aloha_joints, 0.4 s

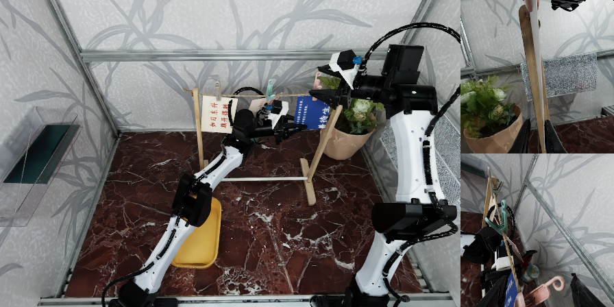R joints -3 111 140 -53 -58 -48, 456 -189 481, 53 82 -22, 80 -41 44, 68. L joints -34 158 148 37 59 -15, 467 -184 311, -9 -97 22, -99 6 -14, 16. Camera -123 50 886, 64 0 -77, -1 -100 0
[-0.592, 2.760, 2.581, 0.650, 1.027, -0.257, 0.17, -0.061, 1.935, 2.443, -0.927, -1.020, -0.837, 0.73]

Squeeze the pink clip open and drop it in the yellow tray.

[-0.594, 2.742, 2.553, 0.655, 1.018, -0.249, 0.00, -0.052, 1.855, 2.285, -0.847, -1.018, -0.832, 0.27]
